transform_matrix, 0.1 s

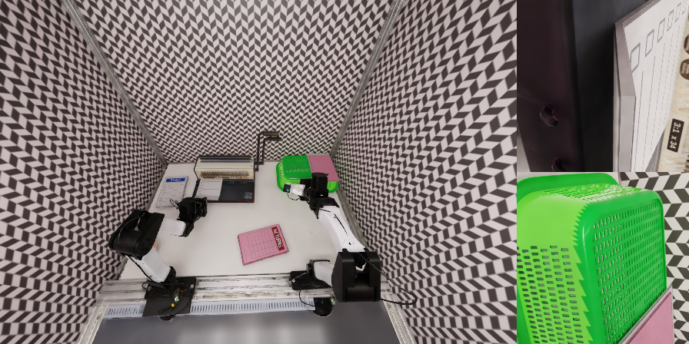R 377 -296 197, 83 10 -55, 56 -13 82, 32. L 402 212 56, 88 -17 -45, 45 -3 89, 2. Camera -126 -61 883, 65 -3 -76, -5 -100 0
right matrix: -0.012 0.563 0.826 0.377 0.987 -0.126 0.100 -0.296 0.160 0.817 -0.554 0.197; gripper: 0.032
left matrix: 0.167 0.453 0.876 0.402 0.984 -0.026 -0.174 0.212 -0.056 0.891 -0.450 0.056; gripper: 0.002

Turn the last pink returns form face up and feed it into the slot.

right matrix: 0.331 0.392 0.858 0.371 0.943 -0.177 -0.283 -0.382 0.041 0.903 -0.428 0.178; gripper: 0.030
left matrix: 0.151 0.436 0.887 0.407 0.987 -0.017 -0.159 0.215 -0.054 0.900 -0.432 0.062; gripper: 0.000
